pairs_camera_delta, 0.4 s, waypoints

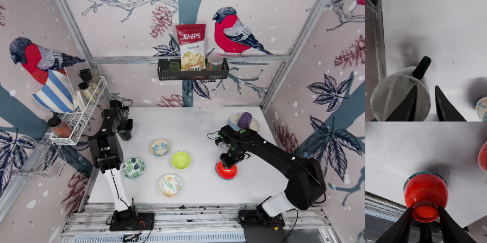R 239 219 809, 0 66 76, 86 -38 33, 47. L -345 43 990, 1 33 94, 100 1 -1, 30. Camera 881, -1 -65 -76

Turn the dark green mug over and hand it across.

R: position x=-2 y=+3 z=+6 rotation rx=-0.1 ry=-0.8 rz=-0.1 grip=-7 | L: position x=+1 y=-6 z=+1 rotation rx=+1.6 ry=+0.2 rz=-0.1 grip=-21
